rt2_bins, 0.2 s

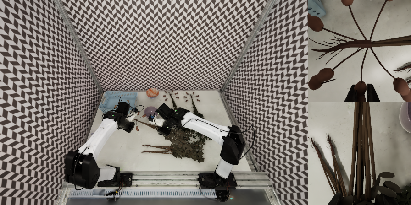R 254 23 149, 14 33 -93, 93 -37 1, 51. L 281 229 144, 30 -13 -95, -50 -86 -4, 13. Camera -115 55 888, 63 2 -78, 0 -100 -2

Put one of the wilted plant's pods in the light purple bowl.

0 128 128 128 128 128 128 128 120 133 128 128 128 128 232
